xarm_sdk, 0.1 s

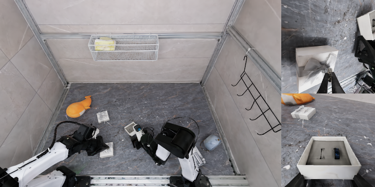R 273 -21 23, 73 55 -41, 60 -80 -1, 69. L 172 143 64, 20 -54 -82, 29 -77 57, 8. Camera -129 -57 880, 65 0 -76, 0 -100 0
right.set_servo_cartesian([272.8, -20.9, 23.3, -178.7, -66.1, 35.4])
right.set_gripper_position(616)
left.set_servo_cartesian([172.0, 143.4, 64.3, 145.1, 0.3, 20.6])
left.set_gripper_position(69)

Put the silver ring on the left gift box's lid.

right.set_servo_cartesian([272.8, -20.9, 23.4, -178.7, -66.1, 35.4])
right.set_gripper_position(613)
left.set_servo_cartesian([170.9, 144.2, 63.4, 145.3, 0.4, 20.6])
left.set_gripper_position(46)
